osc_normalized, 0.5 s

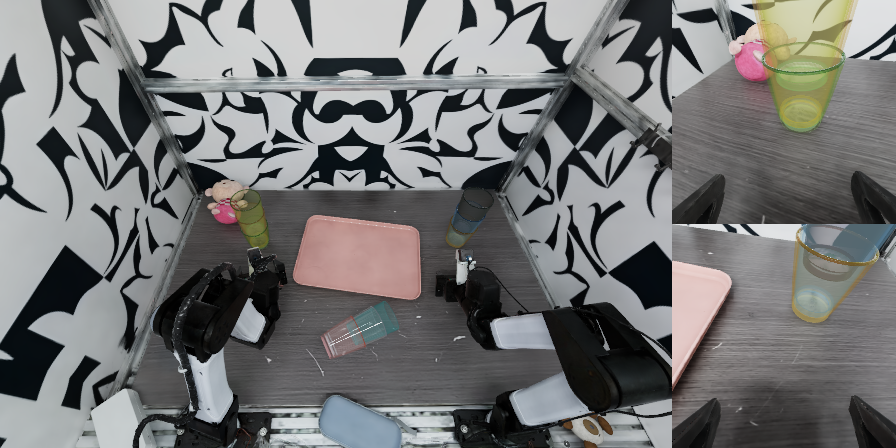R 366 -290 45, 86 -8 -50, -1 -99 15, 90. L 397 286 46, 90 34 -28, 33 -94 -6, 90. Camera -52 64 802, 62 -1 -78, -1 -100 0

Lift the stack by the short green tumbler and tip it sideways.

[0.000, 0.000, 0.000, 0.000, 0.000, 0.000, -1.00, 0.100, -0.121, 0.003, 0.049, -0.123, 0.041, -1.00]
